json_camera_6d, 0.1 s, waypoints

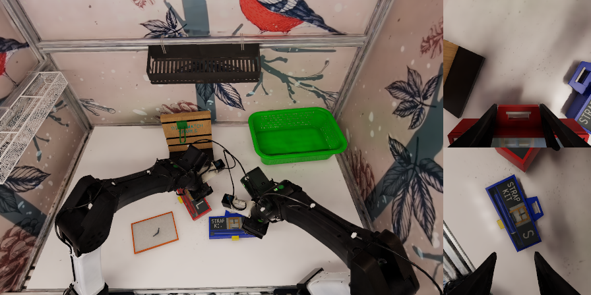R 92 238 804, -21 52 83, 37 -74 56, 55. L -63 139 925, 31 27 91, 51 76 -40, 63. Camera 876, -1 -63 -77
{"right": {"position": [0.092, 0.238, 0.804], "rotation": [-0.903, -0.427, 0.037, 0.374, -0.742, 0.556], "gripper": 0.055}, "left": {"position": [-0.063, 0.139, 0.925], "rotation": [0.800, -0.592, -0.098, 0.512, 0.758, -0.404], "gripper": 0.063}}

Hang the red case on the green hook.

{"right": {"position": [0.080, 0.220, 0.806], "rotation": [-0.777, -0.629, 0.035, 0.547, -0.647, 0.532], "gripper": 0.065}, "left": {"position": [-0.068, 0.102, 0.909], "rotation": [0.690, -0.695, -0.202, 0.635, 0.715, -0.293], "gripper": 0.022}}
